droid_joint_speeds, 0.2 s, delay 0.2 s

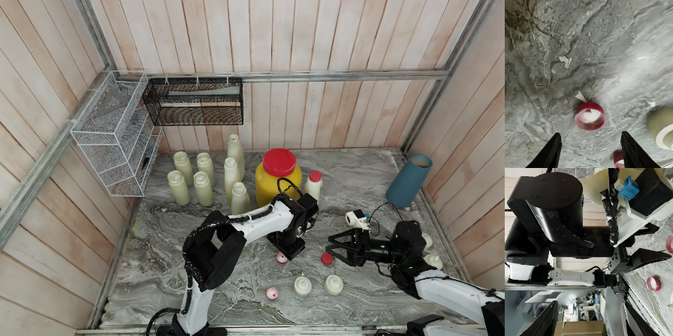R joints 17 69 17 45 -65 80, 211 -84 191, 15 99 -6, 3 -6 -100, 62. L joints -46 113 85 -61 0 0, 255 35 56, 1 -1 -100, -73 -68 0, 58. Camera -139 101 911, 66 4 -75, 3 -100 -3

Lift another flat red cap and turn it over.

[0.00, 0.00, 0.00, 0.00, 0.00, 0.00, 0.34, 0.01, -0.01, -0.30, 0.28, 0.00, 0.01, 0.40]
